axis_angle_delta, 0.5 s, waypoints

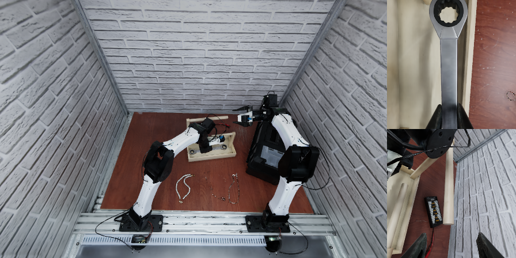R 475 -171 271, 32 86 -39, 65 10 76, 61. L 376 -30 86, 14 -32 -94, -98 -19 -8, 17. Camera -119 65 891, 63 -1 -78, 0 -100 1

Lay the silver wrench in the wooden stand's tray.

right position: 0.0 0.0 0.0; rotation: -0.96 -0.27 -0.12 0.3
left position: 1.7 -0.8 -5.0; rotation: 0.75 -0.66 0.03 1.2; gripper: 0.0
